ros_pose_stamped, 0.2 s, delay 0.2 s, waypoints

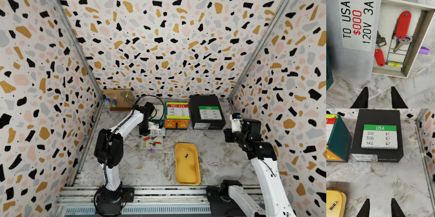R 269 -314 252, 71 0 -70, 0 -100 1, 30. L 337 158 109, 4 0 -100, -99 -15 -4, 32. Camera -100 59 905, 63 -2 -78, -1 -100 2
right_pose: {position: {x: 0.2688, y: -0.3142, z: 0.2522}, orientation: {x: 0.923, y: 0.001, z: 0.385, w: 0.003}}
right_gripper: {position: 0.0302}
left_pose: {position: {x: 0.3372, y: 0.1577, z: 0.1093}, orientation: {x: -0.757, y: 0.653, z: -0.015, w: 0.011}}
left_gripper: {position: 0.0323}

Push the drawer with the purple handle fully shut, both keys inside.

right_pose: {position: {x: 0.2688, y: -0.3142, z: 0.2522}, orientation: {x: 0.924, y: -0.001, z: 0.383, w: 0.002}}
right_gripper: {position: 0.0301}
left_pose: {position: {x: 0.3072, y: 0.1479, z: 0.0993}, orientation: {x: -0.871, y: 0.491, z: -0.011, w: 0.011}}
